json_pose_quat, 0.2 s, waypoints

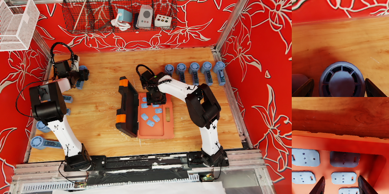R 306 -58 27, 1 1 -100, 6 -100 -1, 51. L 533 387 50, 78 -10 -62, -13 -99 -1, 80. Camera -103 5 888, 47 -1 -88, -3 -100 0
{"right": {"position": [0.306, -0.058, 0.027], "rotation": [0.006, -0.999, -0.032, -0.004], "gripper": 0.051}, "left": {"position": [0.533, 0.387, 0.050], "rotation": [0.024, 0.899, -0.060, 0.434], "gripper": 0.080}}

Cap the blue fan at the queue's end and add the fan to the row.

{"right": {"position": [0.304, -0.062, 0.021], "rotation": [0.002, -0.999, -0.036, -0.006]}, "left": {"position": [0.540, 0.384, 0.044], "rotation": [0.020, 0.898, -0.062, 0.435], "gripper": 0.081}}
